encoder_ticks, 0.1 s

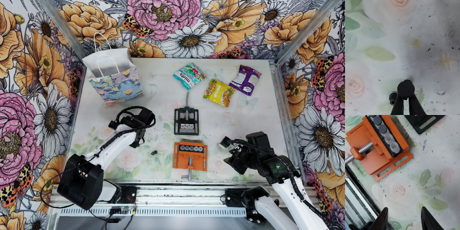R joints 19 55 46 -61 -17 -31, 170 -194 136, 21 38 -90, 80 -59 -6, 42. L joints -24 92 57 -56 -19 -95, 257 244 59, 11 31 -94, 94 -34 -1, 8. Camera 58 51 912, 35 0 -94, 4 -100 1
2270,2672,2566,1355,1855,1696,42,1772,3099,2692,1409,1830,963,8

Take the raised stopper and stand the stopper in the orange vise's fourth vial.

2314,2758,2633,1343,1852,1808,42,1673,3082,2693,1383,1736,999,5
